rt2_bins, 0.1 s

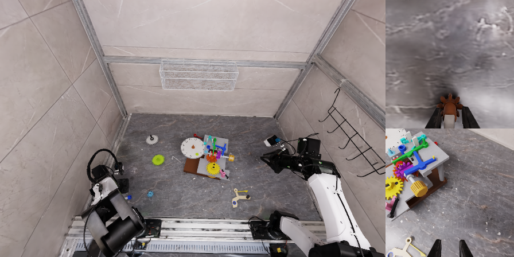R 259 -264 222, 59 45 -67, 61 -79 1, 20. L 177 428 24, 33 6 -94, 16 -99 -1, 23. Camera -119 83 849, 65 -1 -76, 1 -100 3

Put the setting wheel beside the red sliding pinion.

0 128 128 128 128 128 128 202 129 128 128 128 128 128 202
